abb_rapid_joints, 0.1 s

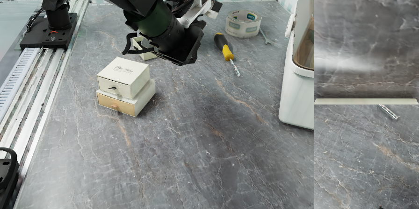R joints 39 97 56 -8 -5 -6, 334 -21 95, 47 47 -75, 72 -70 1, 12. L joints -16 116 80 -54 0 -37, 352 207 25, -2 1 -100, 38 -93 -1, 79. Camera 247 -517 388, 4 77 -64, 100 -6 -1
T_ROB_R: MoveAbsJ [39.2,96.8,56.4,-7.9,-4.7,-5.8], vmax, fine, tool0;
T_ROB_R: g_MoveTo 11.6;
T_ROB_L: MoveAbsJ [-15.9,116.3,79.9,-54.4,0.1,-37.0], vmax, fine, tool0;
T_ROB_L: g_MoveTo 79.1;

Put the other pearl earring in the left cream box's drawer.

T_ROB_R: MoveAbsJ [46.0,100.4,63.4,-14.1,3.6,5.4], vmax, fine, tool0;
T_ROB_R: g_MoveTo 5.7;
T_ROB_L: g_MoveTo 77.0;
